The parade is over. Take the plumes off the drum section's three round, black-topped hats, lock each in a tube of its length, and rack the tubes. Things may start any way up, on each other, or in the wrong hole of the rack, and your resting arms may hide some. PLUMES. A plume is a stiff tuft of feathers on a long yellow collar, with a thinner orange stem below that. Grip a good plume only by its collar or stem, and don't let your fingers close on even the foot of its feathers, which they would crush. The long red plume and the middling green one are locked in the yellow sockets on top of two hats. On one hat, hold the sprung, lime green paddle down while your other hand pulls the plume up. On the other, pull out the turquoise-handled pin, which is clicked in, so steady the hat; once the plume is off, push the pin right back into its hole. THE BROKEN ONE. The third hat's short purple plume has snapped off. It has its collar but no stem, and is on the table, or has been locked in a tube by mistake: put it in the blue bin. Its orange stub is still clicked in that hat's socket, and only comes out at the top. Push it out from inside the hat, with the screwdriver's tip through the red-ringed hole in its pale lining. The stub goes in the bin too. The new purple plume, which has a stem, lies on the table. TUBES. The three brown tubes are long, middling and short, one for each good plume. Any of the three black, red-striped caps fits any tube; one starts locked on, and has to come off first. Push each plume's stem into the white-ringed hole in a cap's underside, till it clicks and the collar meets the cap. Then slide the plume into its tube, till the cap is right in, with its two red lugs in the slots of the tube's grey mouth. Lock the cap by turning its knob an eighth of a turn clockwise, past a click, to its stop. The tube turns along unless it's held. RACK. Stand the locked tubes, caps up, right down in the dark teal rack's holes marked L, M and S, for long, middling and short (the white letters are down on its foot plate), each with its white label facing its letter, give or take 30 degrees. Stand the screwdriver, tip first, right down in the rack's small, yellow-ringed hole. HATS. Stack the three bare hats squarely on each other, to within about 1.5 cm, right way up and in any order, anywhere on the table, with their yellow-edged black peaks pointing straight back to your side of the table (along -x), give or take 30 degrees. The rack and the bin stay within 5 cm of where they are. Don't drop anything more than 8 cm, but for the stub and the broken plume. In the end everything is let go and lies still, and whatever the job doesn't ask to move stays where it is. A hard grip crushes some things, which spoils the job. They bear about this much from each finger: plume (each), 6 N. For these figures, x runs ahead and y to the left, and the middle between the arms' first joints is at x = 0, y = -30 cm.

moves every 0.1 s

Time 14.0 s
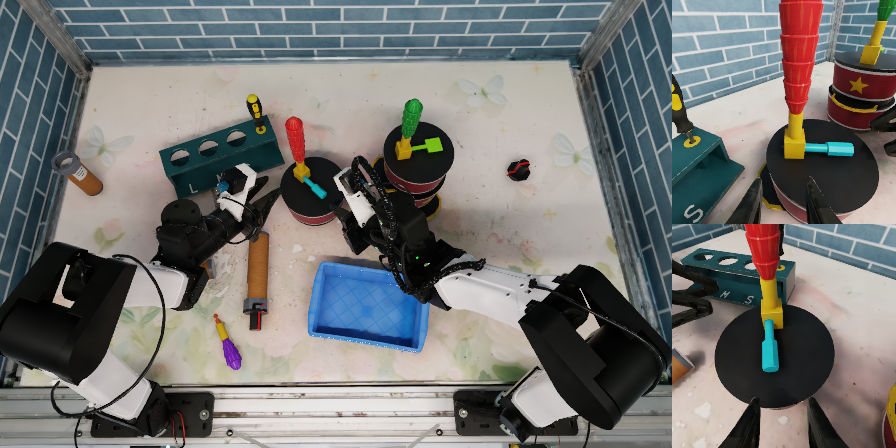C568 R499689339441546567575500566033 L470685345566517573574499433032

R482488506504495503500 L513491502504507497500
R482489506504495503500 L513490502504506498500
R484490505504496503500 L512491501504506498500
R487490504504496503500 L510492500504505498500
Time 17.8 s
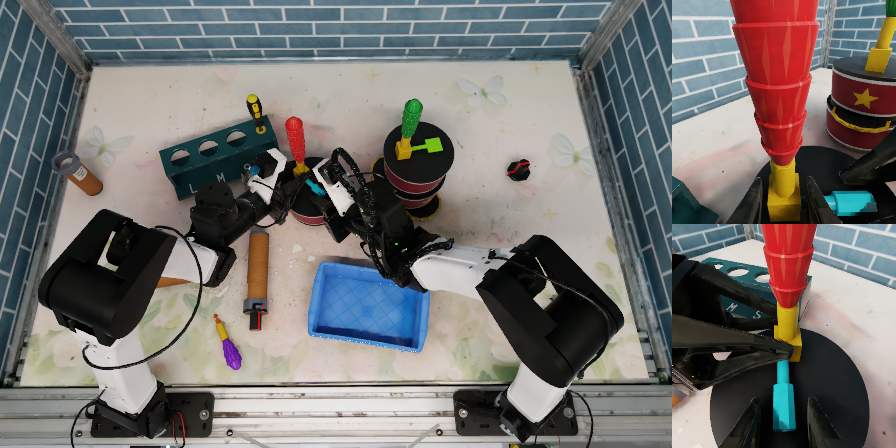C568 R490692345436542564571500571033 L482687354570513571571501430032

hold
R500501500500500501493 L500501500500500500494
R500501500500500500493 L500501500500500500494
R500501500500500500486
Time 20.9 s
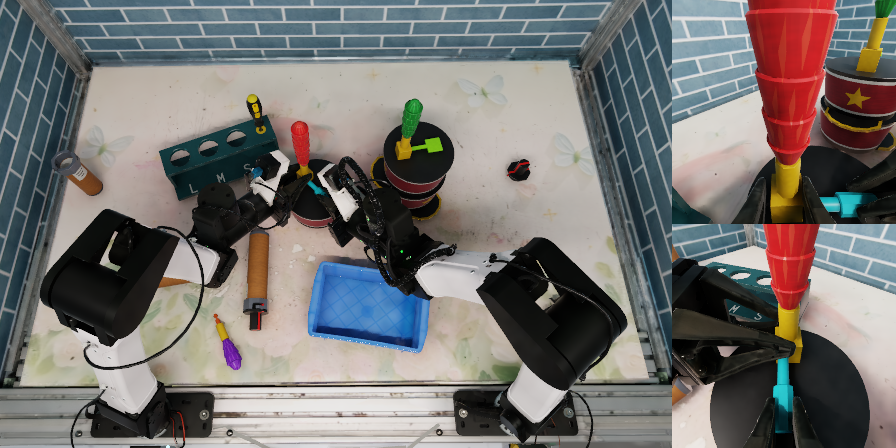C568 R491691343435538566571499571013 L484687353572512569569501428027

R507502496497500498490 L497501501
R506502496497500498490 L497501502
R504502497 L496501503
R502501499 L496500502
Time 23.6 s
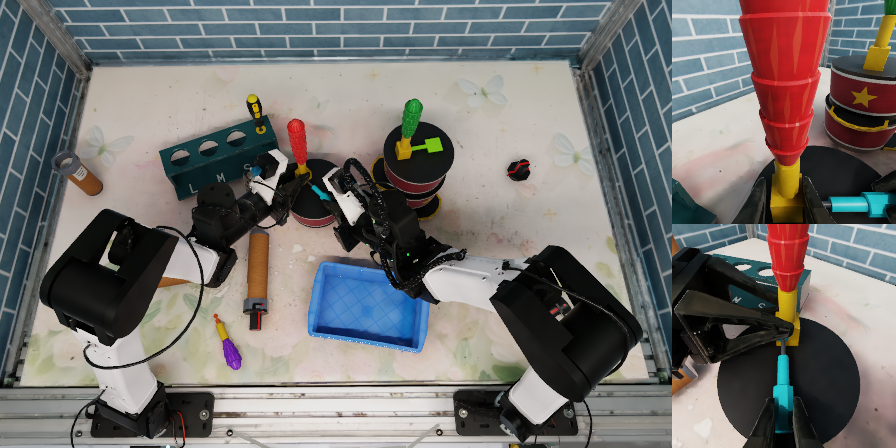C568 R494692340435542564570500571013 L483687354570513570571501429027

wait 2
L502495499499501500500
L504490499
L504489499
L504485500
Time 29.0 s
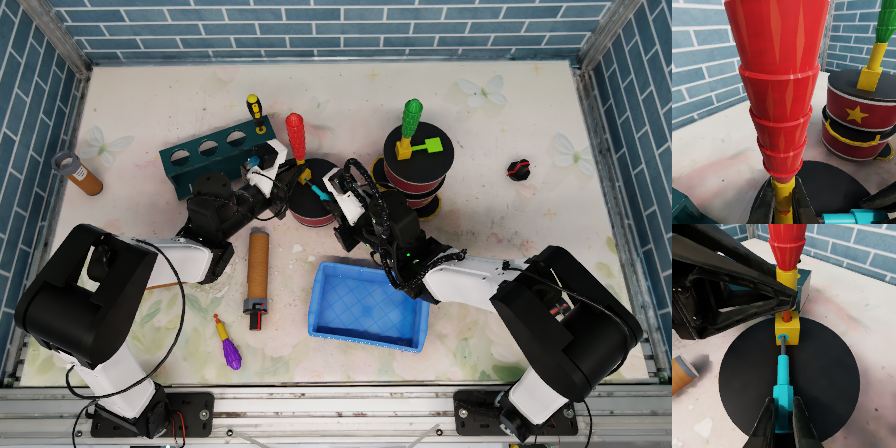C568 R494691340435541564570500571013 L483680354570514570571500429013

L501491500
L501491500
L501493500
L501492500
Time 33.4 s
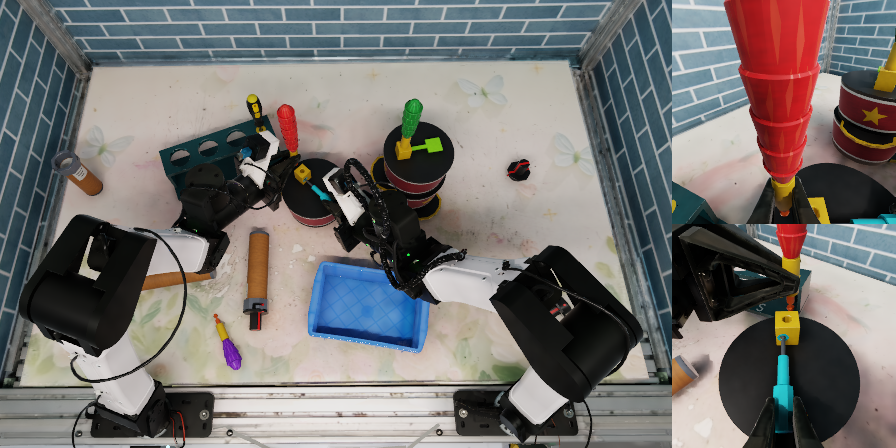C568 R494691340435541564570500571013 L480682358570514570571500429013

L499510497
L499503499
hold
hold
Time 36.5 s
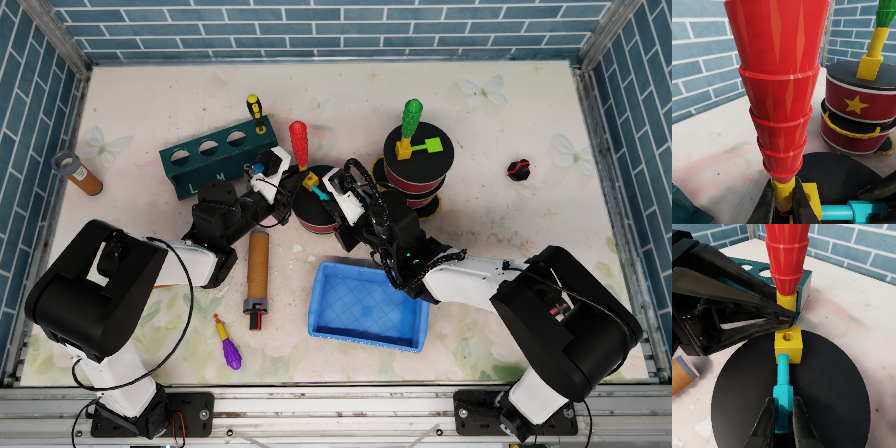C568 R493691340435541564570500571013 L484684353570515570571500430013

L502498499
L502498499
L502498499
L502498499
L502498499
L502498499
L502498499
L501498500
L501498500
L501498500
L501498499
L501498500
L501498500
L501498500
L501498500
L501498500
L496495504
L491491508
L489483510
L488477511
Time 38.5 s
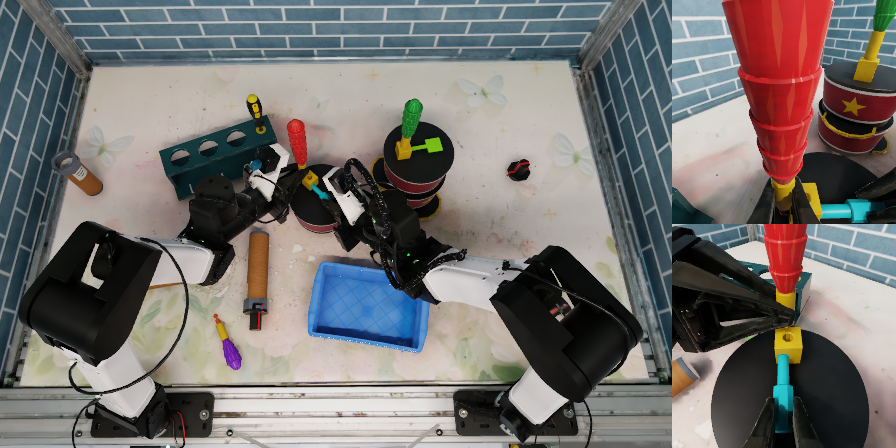C568 R493690340435540564570500571013 L484683353571517568569499428013

R501502499500500499522 L488471512502497500500
R502505499498500499522 L487468513503496500500
R504501496498500498517 L487473513503496500500
R504493494 L487491512500495501500
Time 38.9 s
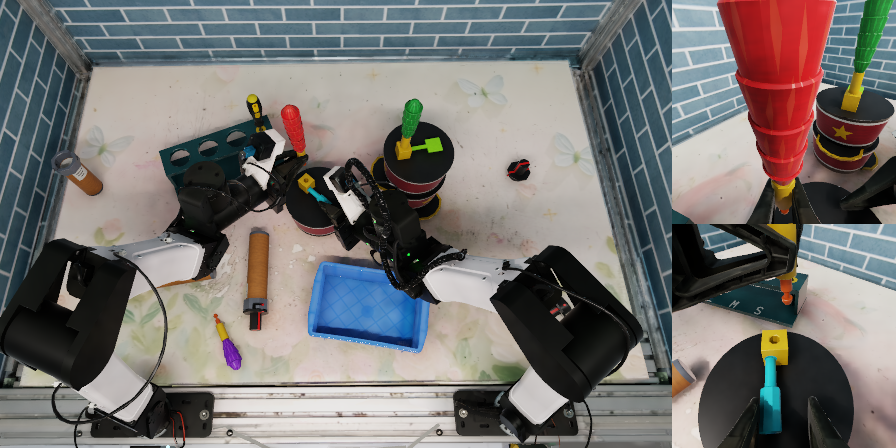C568 R494691341436541565571500570034 L484671353574512566566500425013

R510482487 L485508512497493502500
R517471481 L484512513497492503500
R524470475499497496500 L484510513498492502500
R528476471497495490500 L484509513498492502500
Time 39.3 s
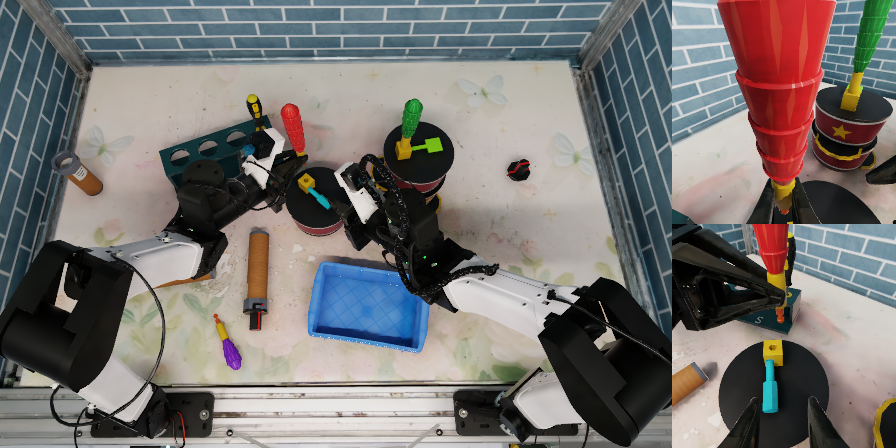C568 R499679337436538567572498569034 L484672353574513566567499425013

R522491475495495488500 L486508512499493502500
R528503477494495485500 L490508510499494502500
R534510479493496484500 L495506507499496502500
R538507481494496484500 L498505504
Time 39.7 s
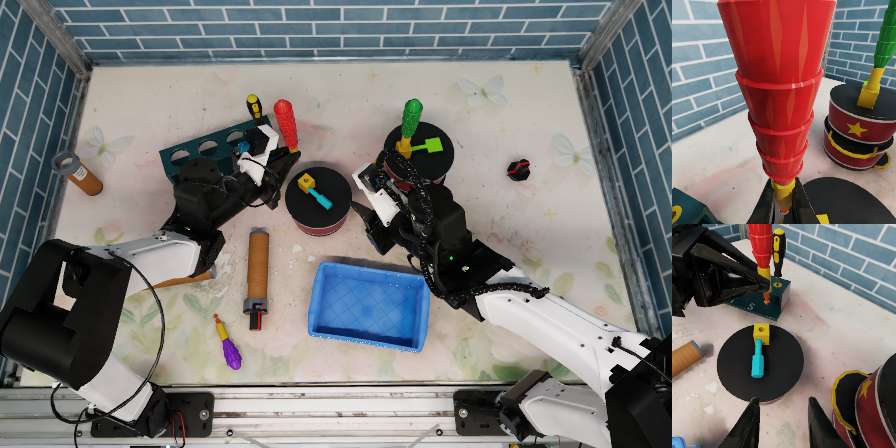C568 R510674333442547567572490569034 L481673355570515570570499429013

R540503483495496486500 L499503502
R540506484495496486500
R539509486494496487500
R538510488494497488505
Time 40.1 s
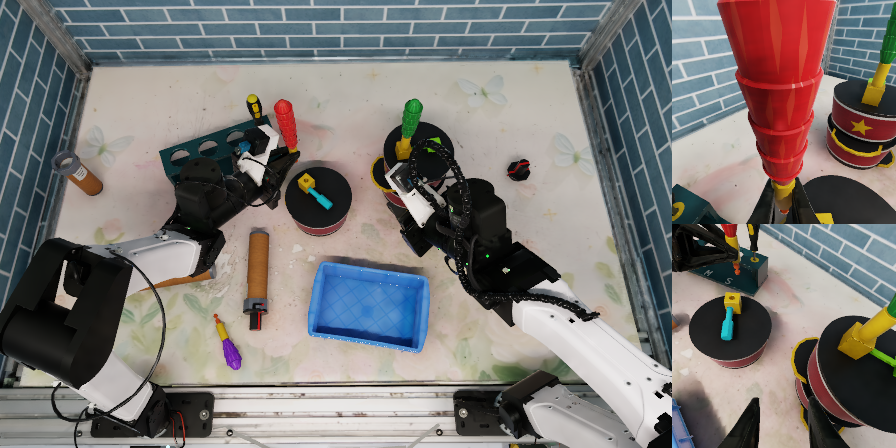C568 R525673332451555568572482567035 L480674356569516570571500430013

R538509490495497489505
R536507493495497490500
R535507496495497490500
R534508498494496490500
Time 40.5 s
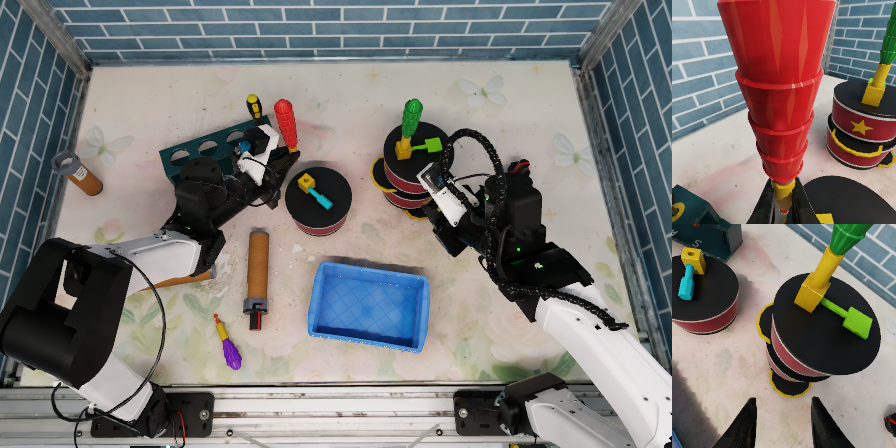C568 R540675333461563568573476564038 L480674356569516570571500430013

R532508500494496491500
R531510504492496491500
R529513507489496491500
R528516509488496491500
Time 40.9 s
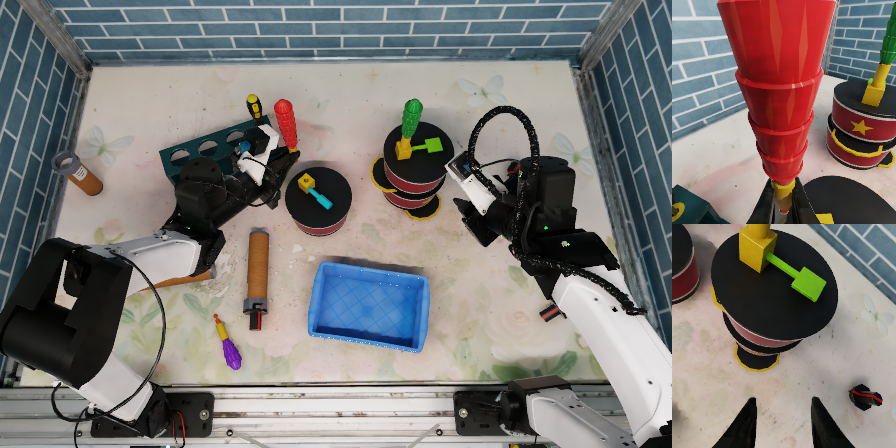C568 R554676337472570565573471563038 L480674356569516570571500430013

R527515511486495491506
R527515512484495491506
R524513512484495492500
R525514511483496492500
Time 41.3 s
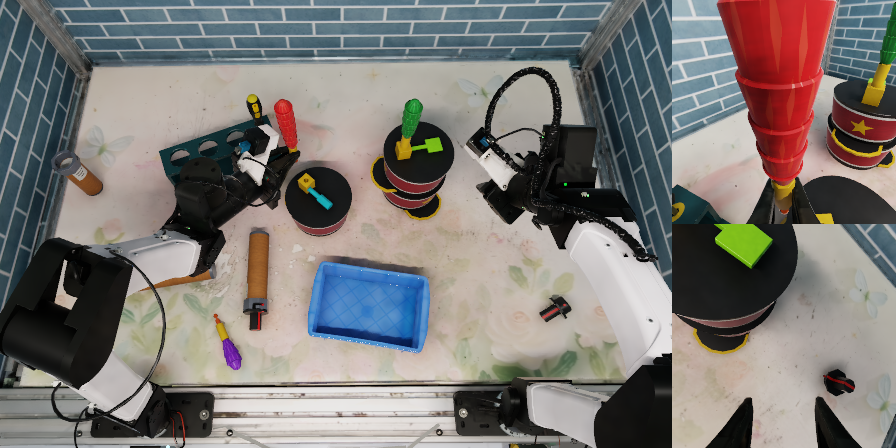C568 R565678345480580557570471565043 L480674356569516570571500430013

R527515510481496492500
R524514507481497493500
R525515507479496492500
R526517506477496492500
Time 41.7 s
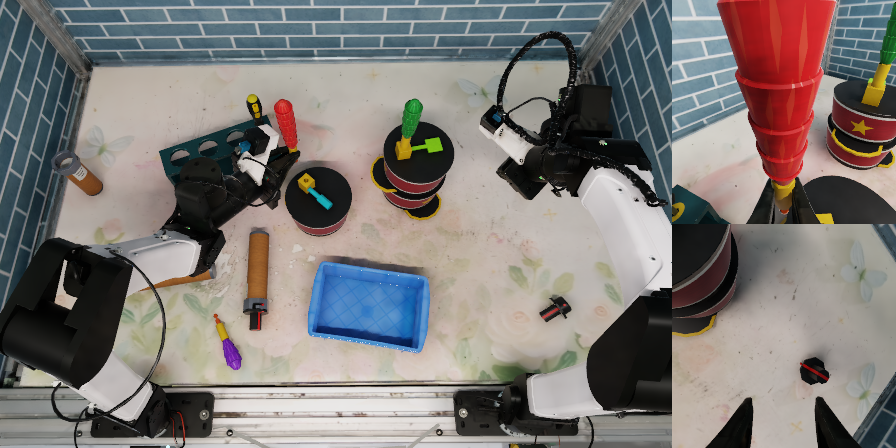C568 R575679353488588546567473569043 L480674356569516570571500430013

R521517503479496494500
R522520501477495494500
R522522499474494494500
R515518497478495496500
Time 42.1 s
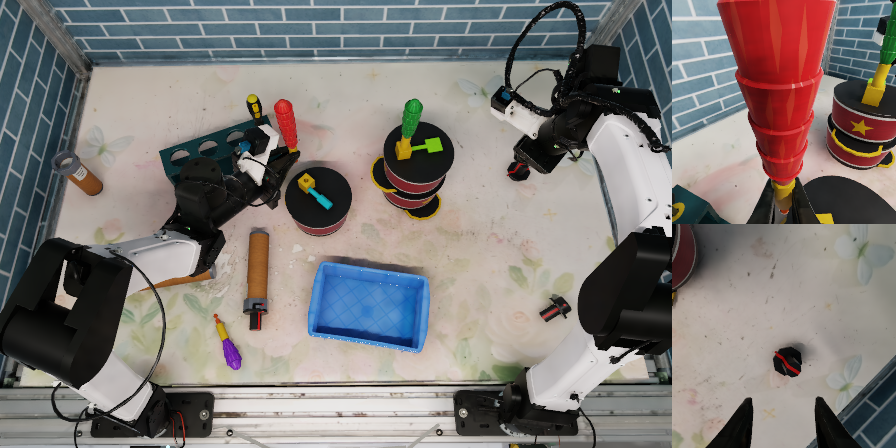C568 R584681361495594533564478574043 L480674356569516570571500430013

R513522494478495497500
R510523488477494498500
R508520492479494498500
R506523491480494499500
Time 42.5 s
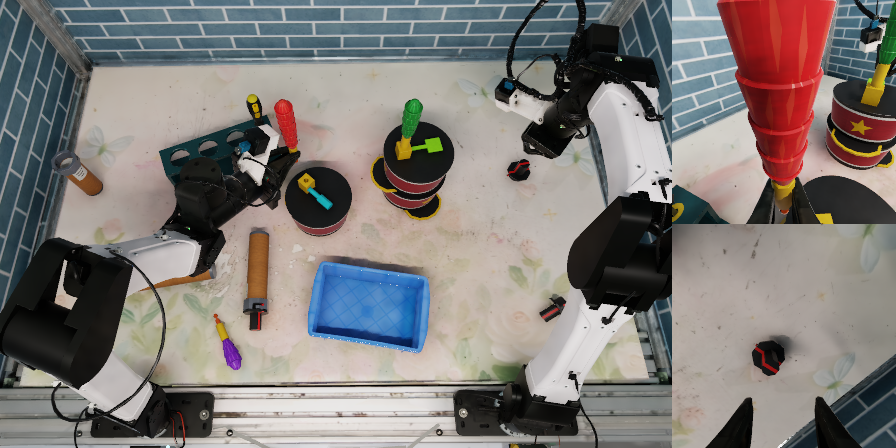C568 R589684366500598521560483578043 L481674356570516570571500430013

R502524486480494500500
R500522486481495500500
R499521485482496501500
R499519484483496501500
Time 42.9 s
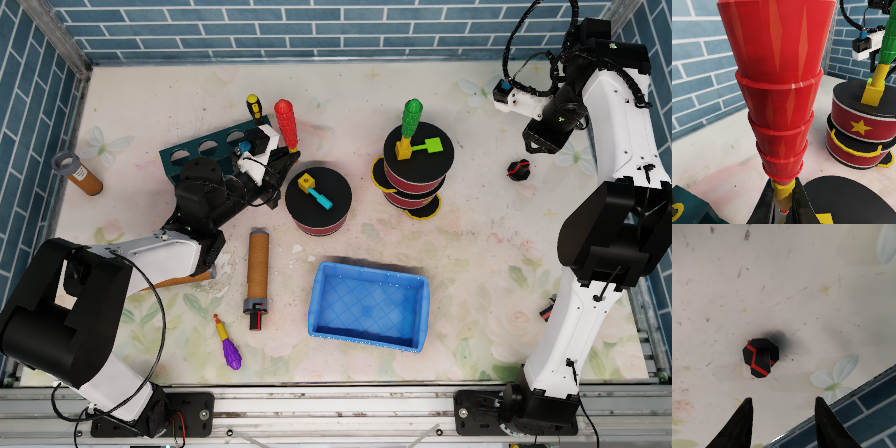C568 R592687368503599513557488581043 L481674356570516570571500430013

R497516483485497502500
R495517482487497502500
R494518481489498503500
R493520482490498503500
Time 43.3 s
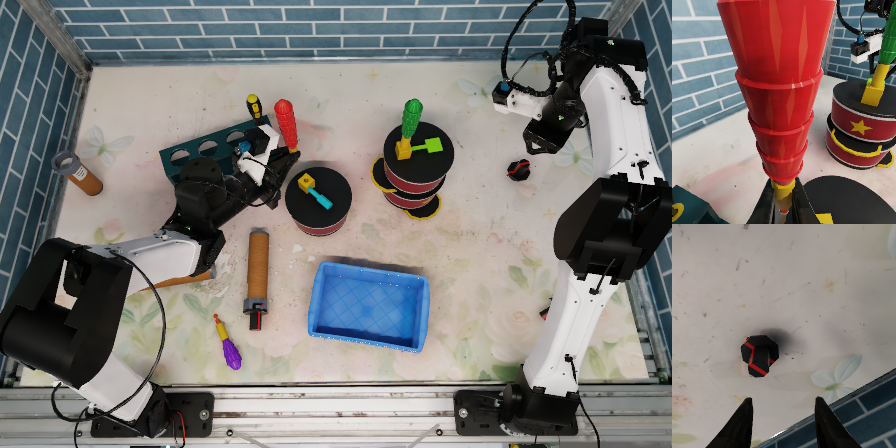C568 R592689368504600509556491582043 L481674356570516570571500430013

R493520482490498504500
R493515485492498503500
R493511487493498503500
R493510487493499503500
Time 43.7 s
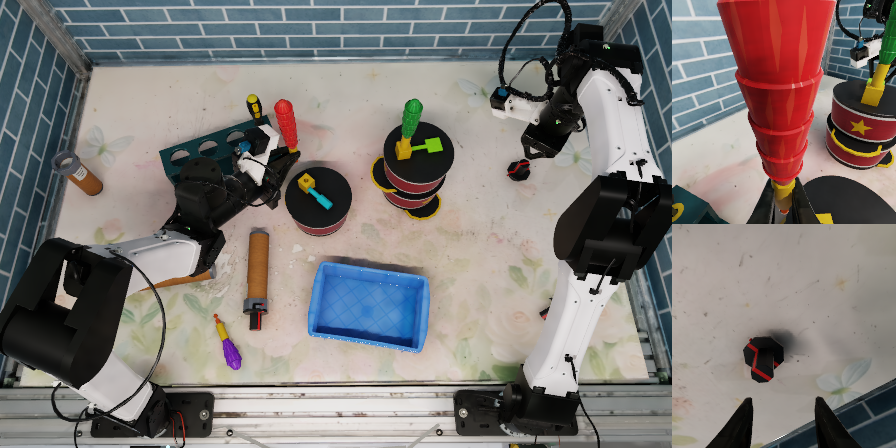C568 R592691367504600507556492583043 L481674356570516570571500430013

R493509486493499503500
R493509486492499503500
R494508487493499503500
R495506490494499503500
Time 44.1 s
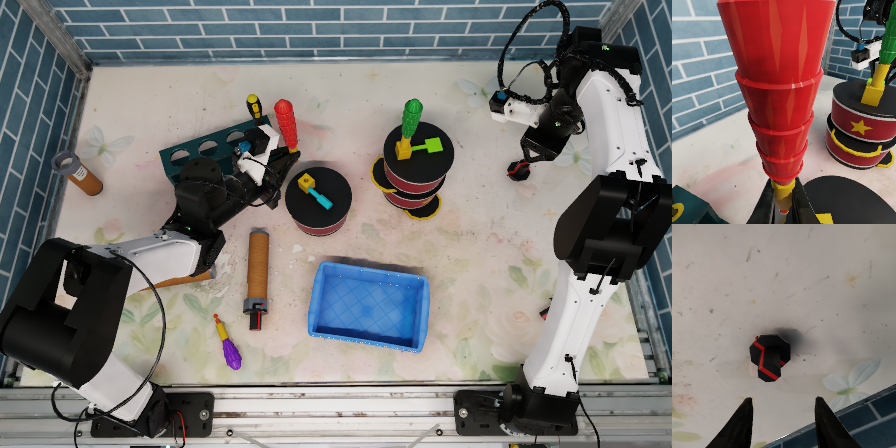C568 R592692365503600504556495583043 L481674356570516570571500430013

R496506493496499503500
R496505495497499503500
R497505498
R498504499
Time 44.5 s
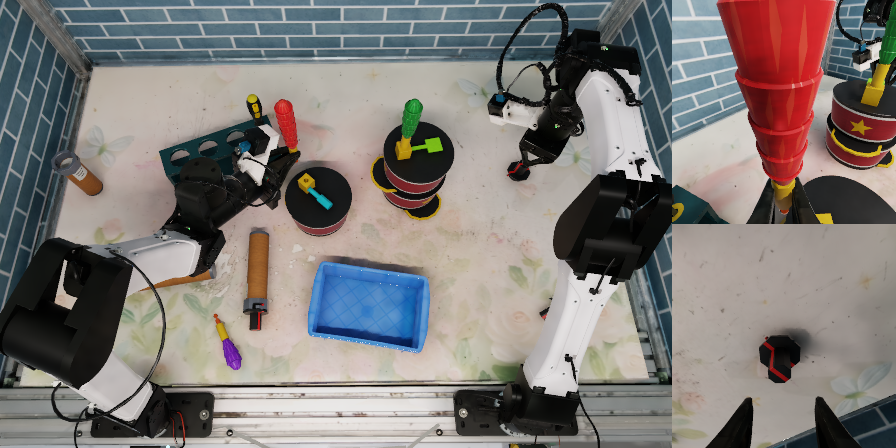C568 R591693363501600501555498584043 L481674356570516570571500430013

R499503500
hold
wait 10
R500507501
R500515501500501499500
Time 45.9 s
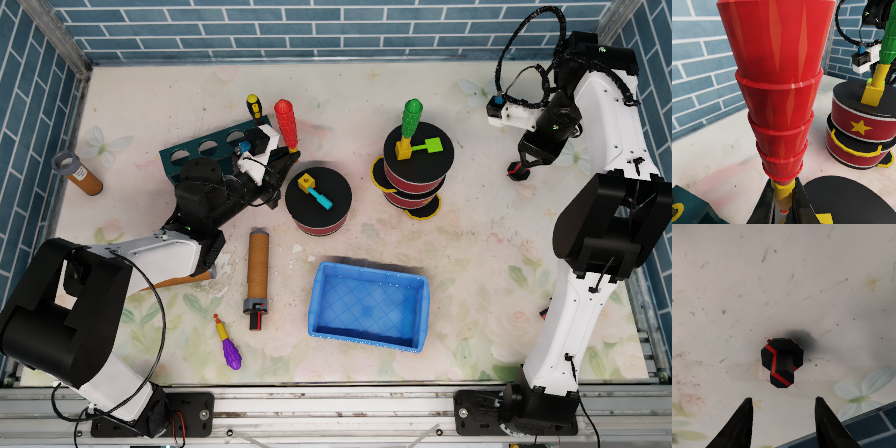C568 R591694363500600500555500584043 L481674356570516570571500429013

R500515500
R500515502
R501513504
R501513504
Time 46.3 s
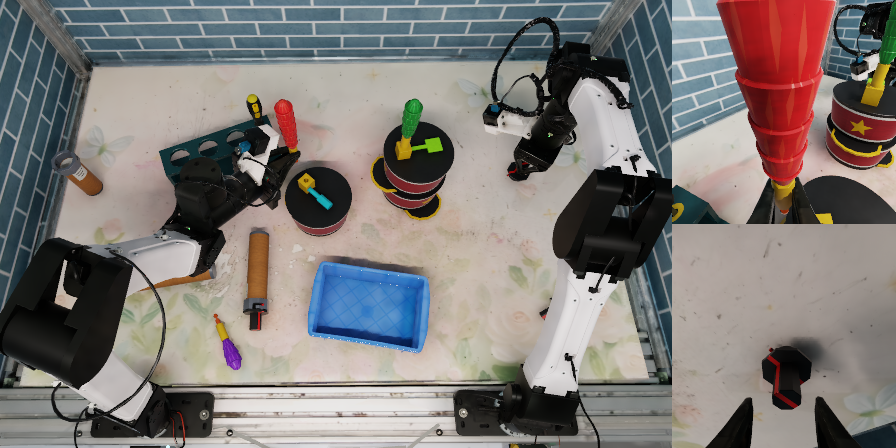C568 R590699362500600498555501584043 L481674356570516570571500429013

R501511504
R501509504
R501509504
R500508503
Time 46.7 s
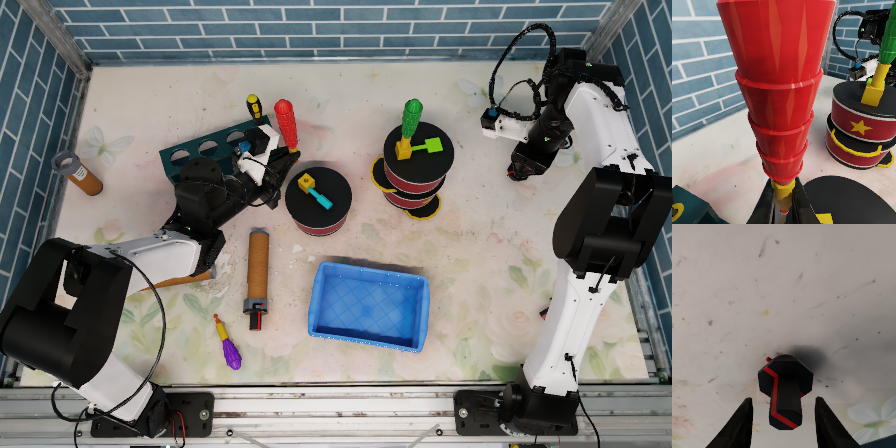C568 R590703363500600499555501584043 L481674356570516570571500429013

R500507503
R500506502
R500505502
R500504502
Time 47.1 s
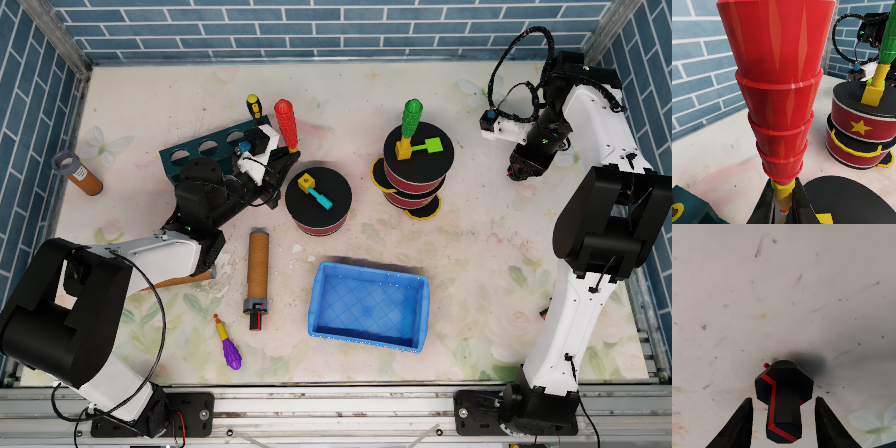C568 R591704363500600500555500584043 L481674356570515570571500429013

R500502502
R500502501
R500502500500501499493
R500502500500501499493
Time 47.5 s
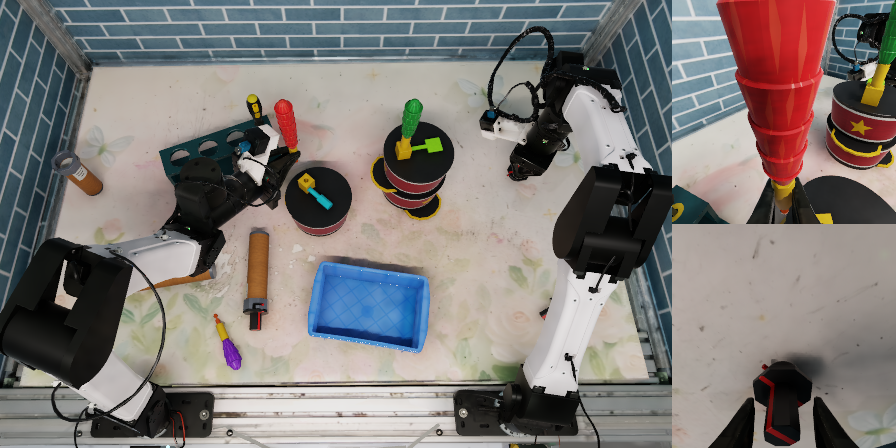C568 R591704363500600500555500584039 L481674356570515570571500429013

R500501500500501499486
R500501500500500499486
R500500500500500499486
R500500500500500499486
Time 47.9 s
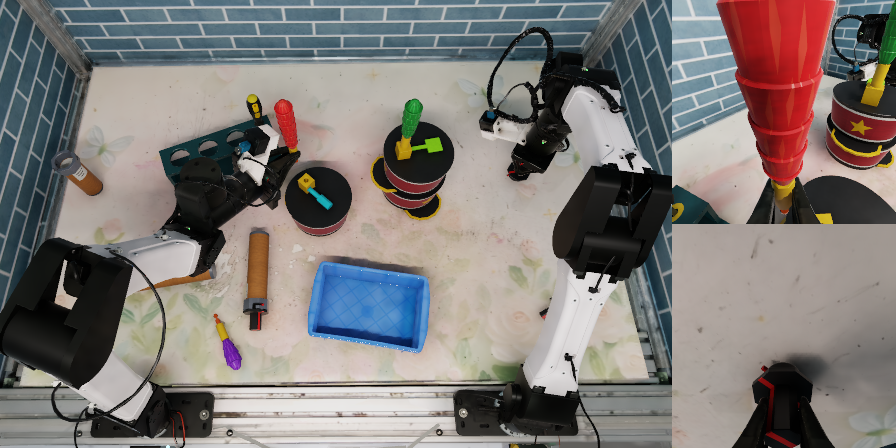C568 R591705363500600500555500583021 L481674356570515570571500429013

R500500500500500499487
R500500500500500499488
R500500500500500500493
R500500500500500500493
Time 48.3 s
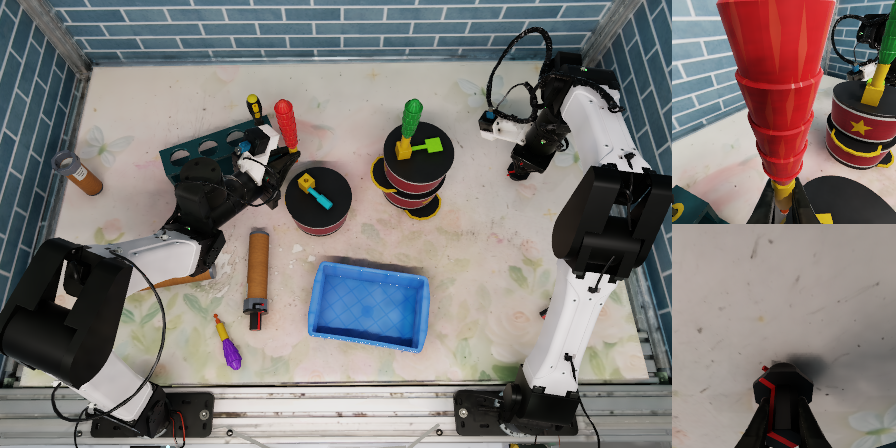C568 R591705363501600500555500583020 L481674356570515570571500429013

R500500500500500500493
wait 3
R500487500
R500475500
R495462495506501502490 L499500499497499496500
R490454490511503504490 L497500498493498493500
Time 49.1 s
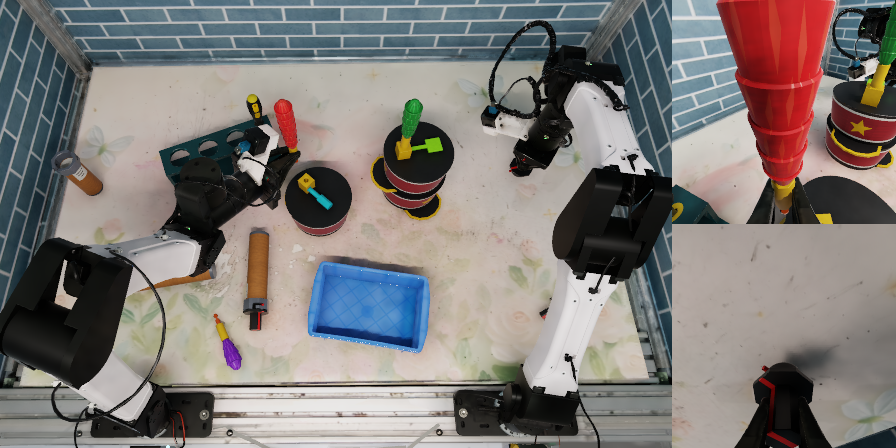C568 R590701362501600501556499583020 L481674356570515570571498430013

R486451484514504505490 L496500497491497490500
R479445489519504507490 L494500496489496489500
R474446494522503509490 L493500494488495488500
R470452494521502510490 L492499494488495488500
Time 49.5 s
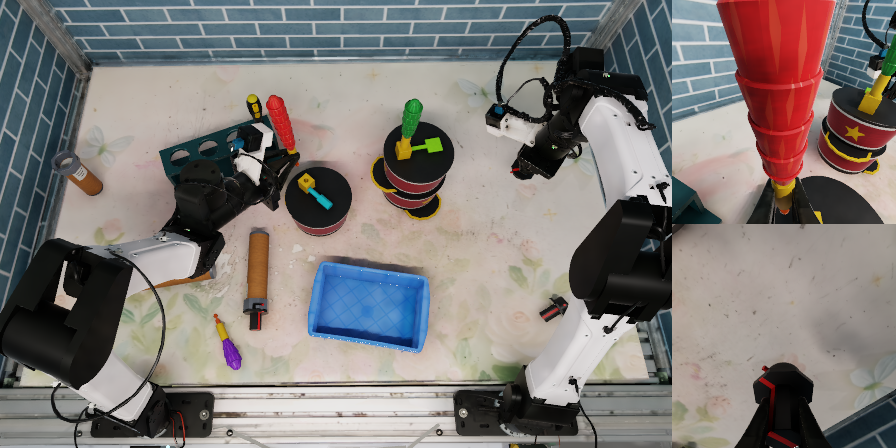C568 R585688355497599513559491580020 L480675355570516570572484432013

R477465499516501509490 L493497496492496490500
R475468499515501509490 L492496497492495490500
R472468498516500511490 L491497497491495490500
R465466491517499512490 L491497496490494489500
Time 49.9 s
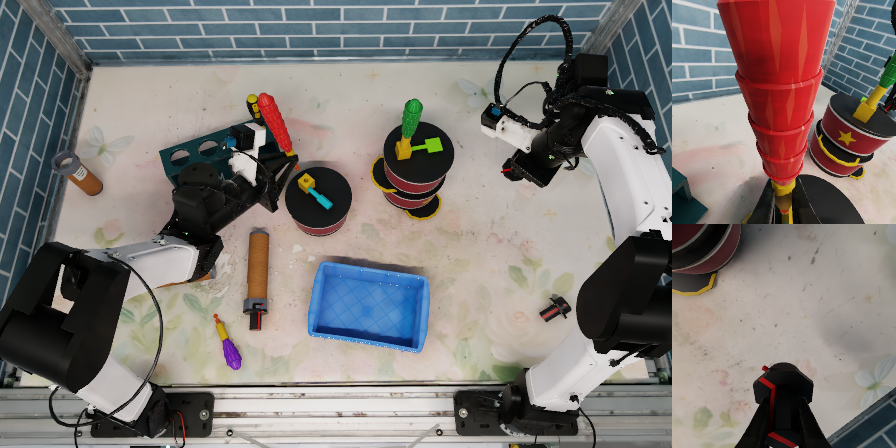C568 R578681350491597523560487579020 L479675354569516570571471436013

R471466496515499510490 L491496497493494491500
R469464498516498511490 L491497497492494491500
R467467498516498513490 L491497497491494490500
R461469492515497515490 L491496496490494489500
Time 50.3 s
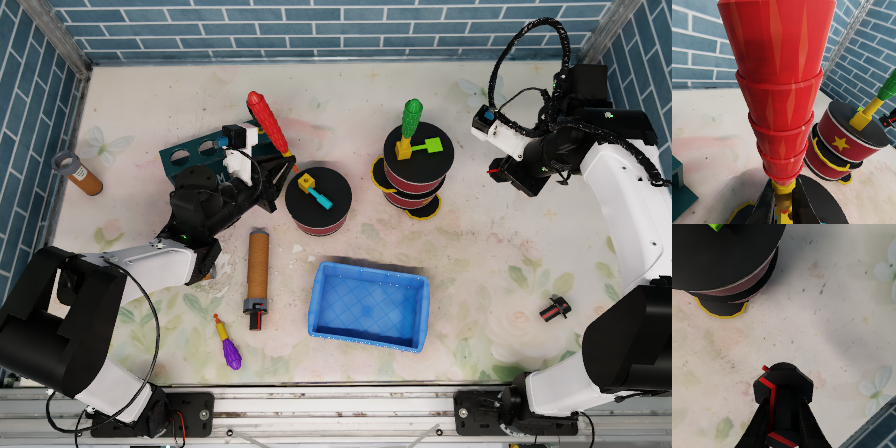C568 R569675346482593533560484578020 L478674353568516571570459442013

R468471496514497512490 L491497497492495492500
R466469499514496513490 L491498497492494491500
R464471498514496514490 L490500497490494491500
R457471494514494516490 L490501496489494490500
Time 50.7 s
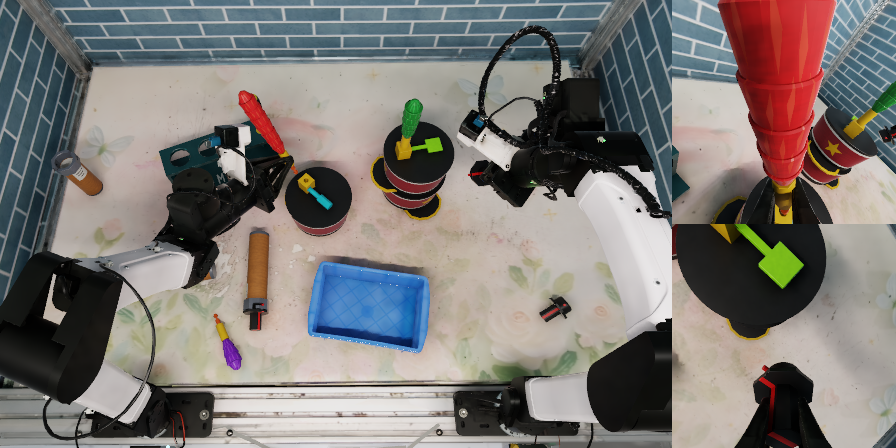C568 R559670342473588539559483579020 L478673352568515572567448448013

R466473497513495514490 L491500497491495492500
R464471499514494515490 L491501496490494492500
R461473499514494516490 L490502496489494491500
R453473495514492518490 L489503495488494490500
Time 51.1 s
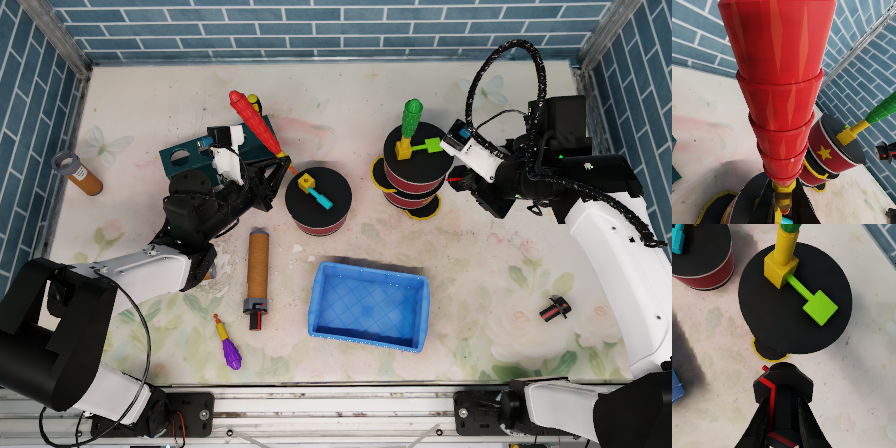C568 R549668338461582543557484581020 L477672351567515573564438454013

R464473499512493515490 L491503496490495492500
R463473502513493515490 L490504496489494492500
R460475502514492516490 L490504496489494491500
R451478497514490517490 L489503495487494490500
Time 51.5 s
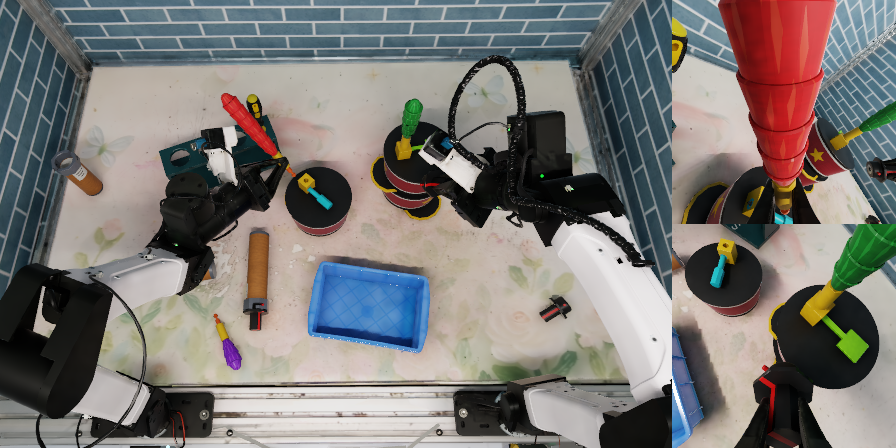C568 R538667335450575544553485584020 L475672350566515573559429462013

R448477498516490518490 L488503496487493489500
R448475502518491519490 L487503496486493489500
R449475503519491519490 L487504495486493489500
R449476505521492520490 L486505495485493487500
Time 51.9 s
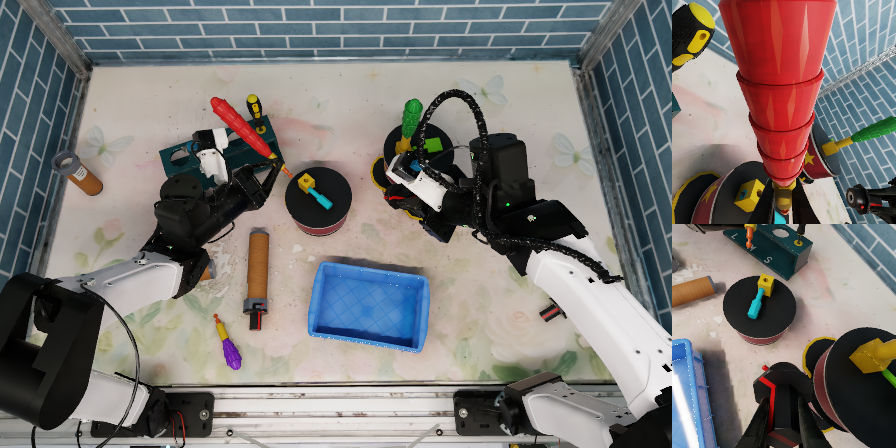C568 R523670331438565544546485587020 L473671349565516574551418473013

R448475507523493521490 L484505495484493486500
R458472509521495519490 L486506496486494489500
R459469512523496520490 L485504495485494487500
R459471514524497520490 L486504493483494486500
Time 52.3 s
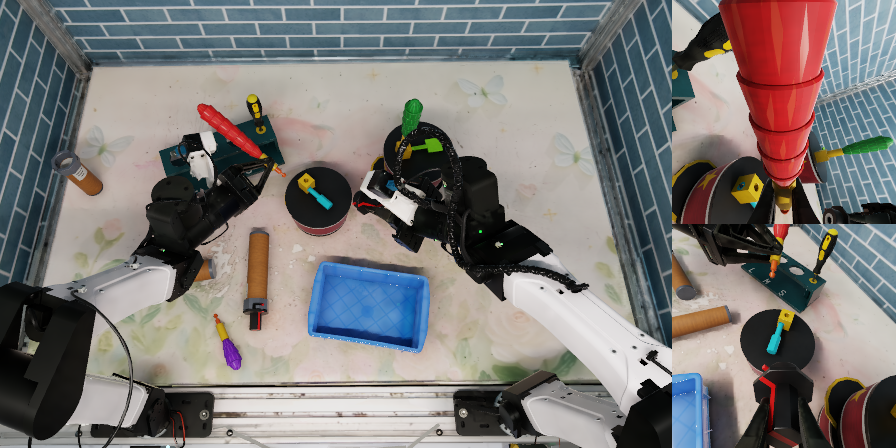C568 R511671329428551546543480588020 L470671349563517576541410486013

R456479512523497521490 L485504492481494484500
R457481512523498522490 L487504491480494482500
R459475515523499524490 L491506490480495482500
R461468515523499526490 L495508489479495482500
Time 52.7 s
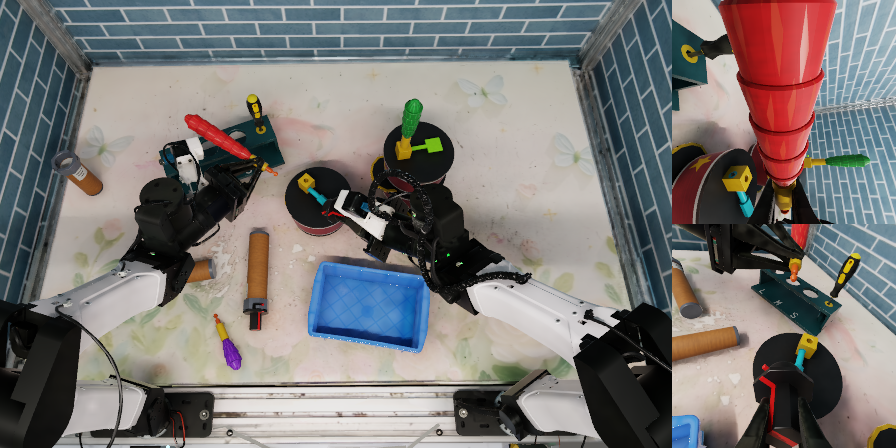C568 R498679329420538547541477588020 L466670347561518577525403502013

R472461514521500523490 L497508490484497487500
R476459512520499523490 L501507490485497488500
R478459510519499522490 L504507490486497489500
R478465508517498520490 L505507489487497490500
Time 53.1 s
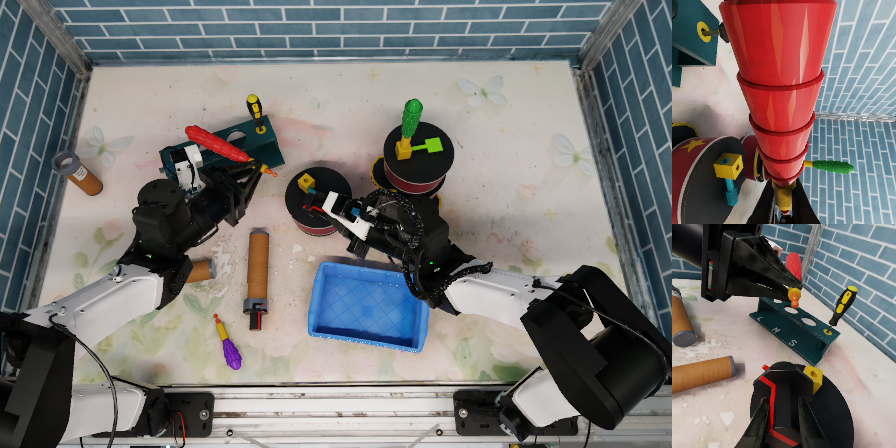C568 R490678331415522549543475587020 L467669346561519577512402515013

R481469505514498518490 L505507490489497492500
R488466505513499515490 L505508491491497495500
R493464506512500513490 L505508492494497498500
R496465506511500511490 L505508492496497500500
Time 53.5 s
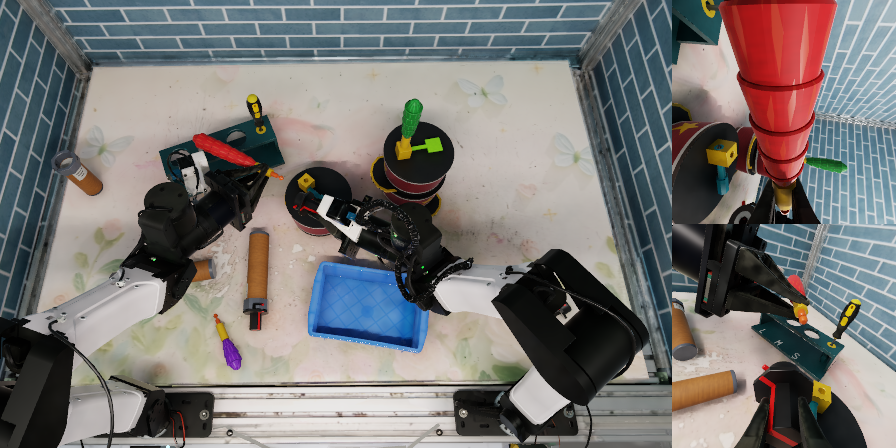C568 R487677331413514548544474586020 L469669344562520576506402520013

R497470505509500509490 L505508492496497500500
R497473505508500508490 L504507493497497501500
R497475505508500507490 L504506493497497501500
R497477504507500507490 L501506494498498501500
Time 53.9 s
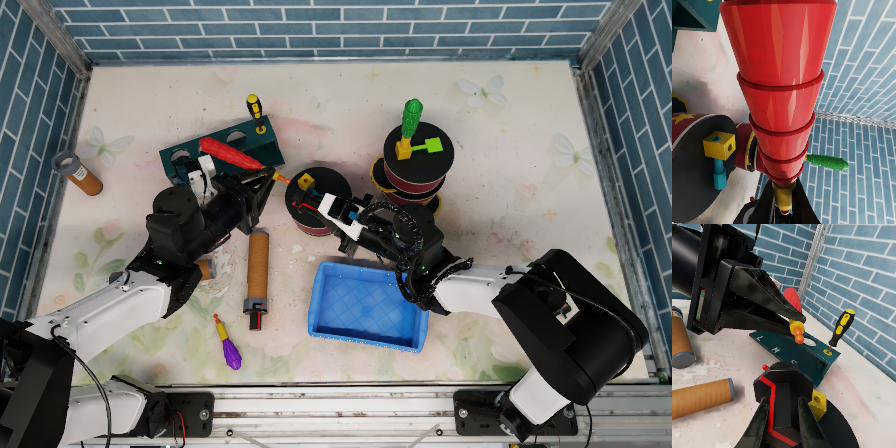C568 R487674331413509549545473585020 L472669343562520576506402521013

R498480504506500505490 L498507496498498501500
R498485503505500504490 L496507497498498501500
R499491502503500502490 L497506497498498501500
R500496501 L497506497498498501500
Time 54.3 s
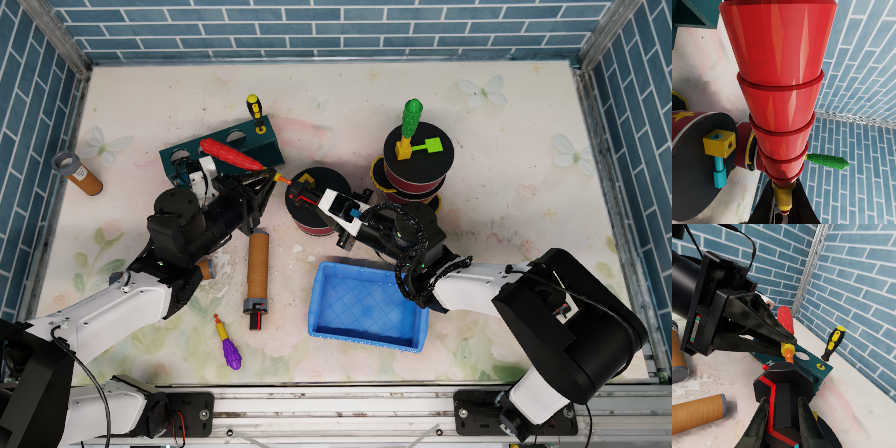C568 R486670332413503549546471584020 L472669342562520576505402521013

L496506497498498501500
L497506498
R500502500 L499504498
L500502499
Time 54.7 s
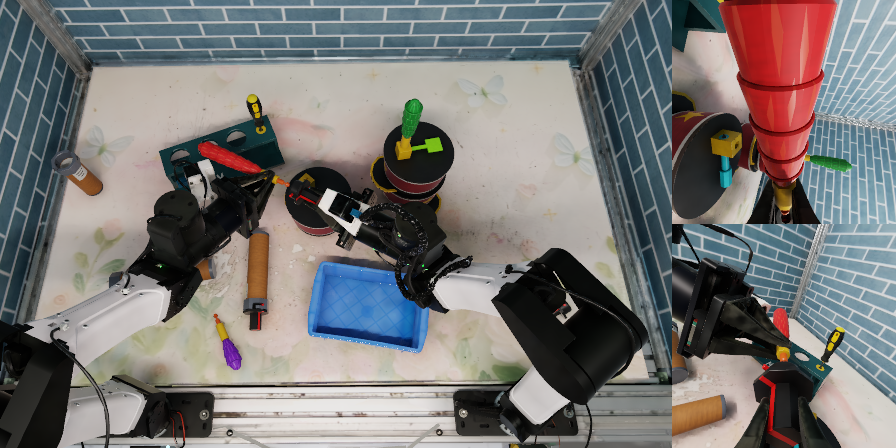C568 R486670332413503549546471584020 L471671342560522577506403523013

hold
hold
hold
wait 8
L502498500
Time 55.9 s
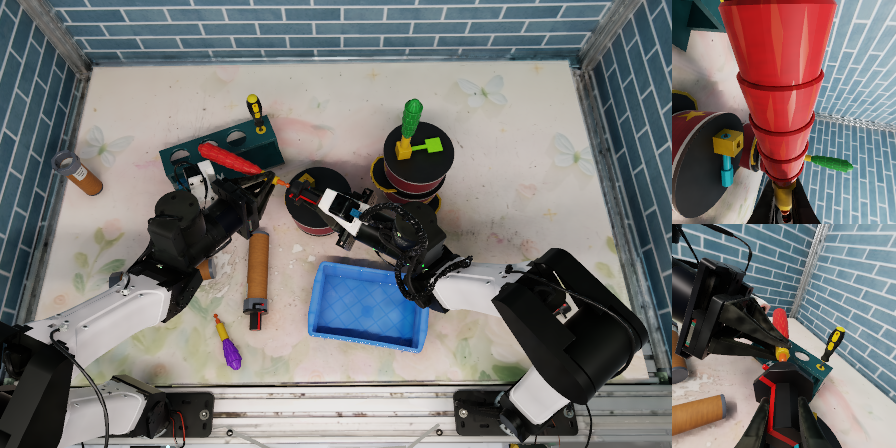C568 R486670332413503549546471584020 L472671341560522577506403523013

L504496499500502500500
L504496499
L504495499
L504495500
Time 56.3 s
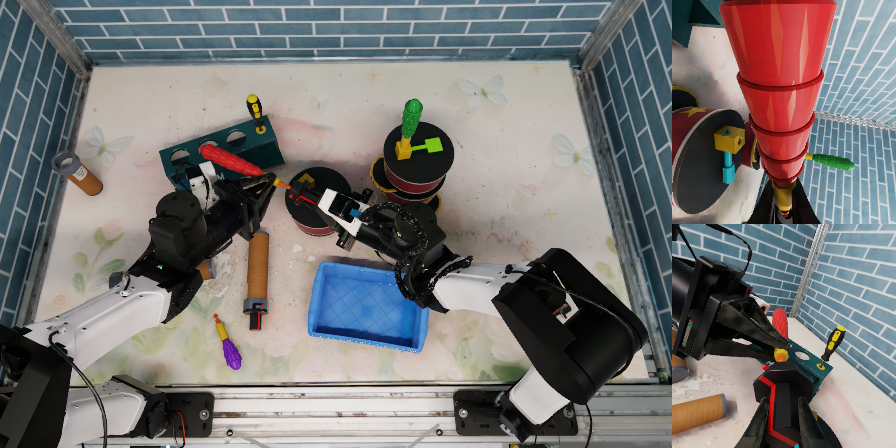C568 R486670332413504549546471584020 L472671341561523576506403524013

L503495501
L502495502
L501495502
L501495502
L501495502
L501495502
L501495502
L501495502
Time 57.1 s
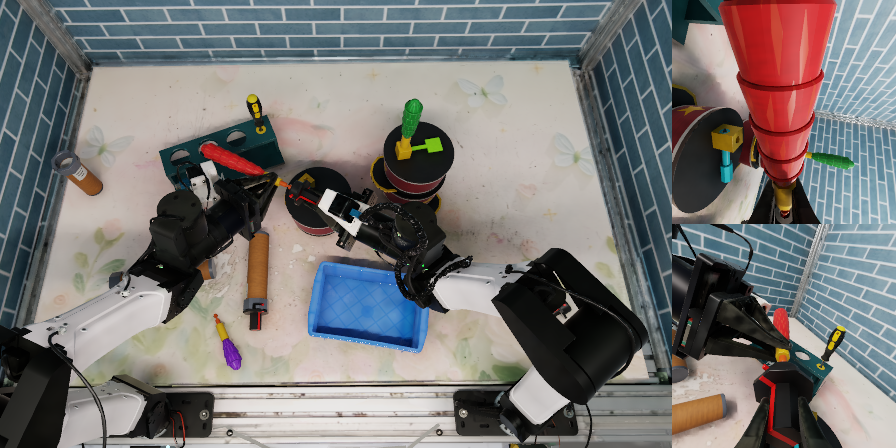C568 R486670332413504549546471584020 L473671341561523576506403524013

L501497501
hold
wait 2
L501502499
L501503499500502500500
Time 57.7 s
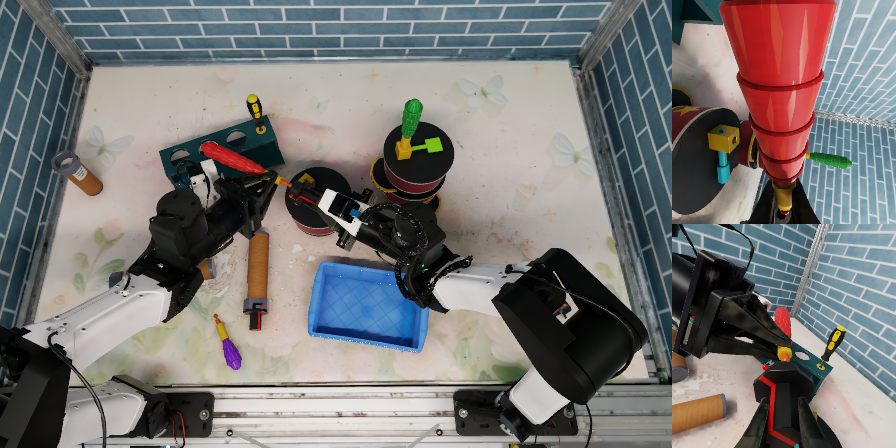C568 R486670332413504549546471584020 L473670341562522576506403523013

L501503499
L501503499
L500503499
L500503500
